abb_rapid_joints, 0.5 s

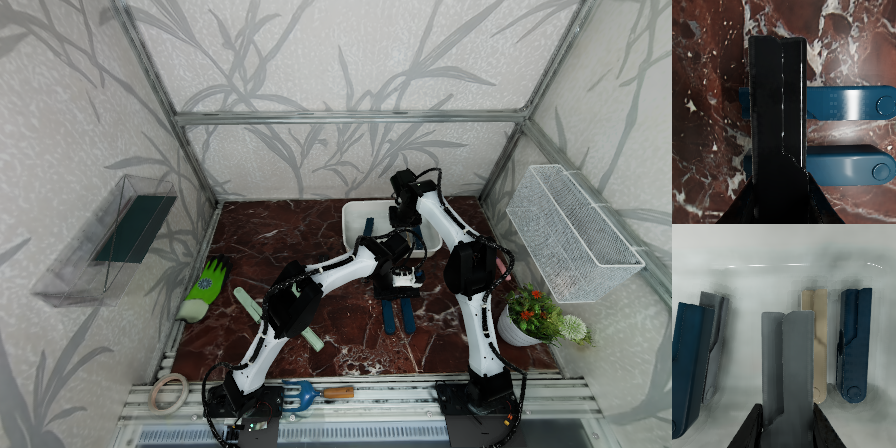R joints 17 137 133 -67 6 17, 516 -164 113, 32 0 -95, -1 -100 0, 30. L joints -52 128 107 -54 12 36, 278 -104 64, -1 -32 -95, -100 -1 2, 31. Camera -121 61 882, 64 0 -77, -1 -100 -1
T_ROB_R: MoveAbsJ [17.1,137.1,132.7,-67.2,5.7,16.6], vmax, fine, tool0;
T_ROB_R: g_MoveTo 30.2;
T_ROB_L: MoveAbsJ [-51.6,127.7,106.7,-53.6,12.3,35.9], vmax, fine, tool0;
T_ROB_L: g_MoveTo 31.0;

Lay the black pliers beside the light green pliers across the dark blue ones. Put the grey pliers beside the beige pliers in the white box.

T_ROB_R: MoveAbsJ [18.1,146.0,141.2,-66.8,6.2,17.6], vmax, fine, tool0;
T_ROB_R: g_MoveTo 27.1;
T_ROB_L: MoveAbsJ [-51.6,127.9,105.1,-51.6,12.3,36.0], vmax, fine, tool0;
T_ROB_L: g_MoveTo 27.8;
